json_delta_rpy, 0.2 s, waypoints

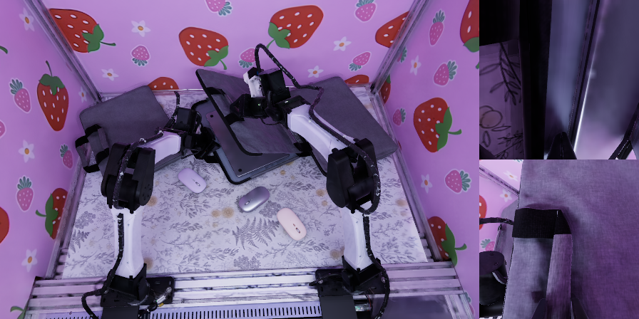R 516 3 184, 47 69 -55, 33 -72 -62, 20. L 481 78 15, 31 -59 -74, 37 -65 67, 0. Camera -89 5 910, 49 -1 -87, -4 -100 -2

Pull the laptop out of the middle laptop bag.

{"right": {"position": {"x": -0.1, "y": 0.0, "z": -0.1}, "grip": 0.00}, "left": {"position": {"x": 6.5, "y": -5.0, "z": -3.7}, "rotation": {"roll": 0.9, "pitch": -0.1, "yaw": 0.8}}}
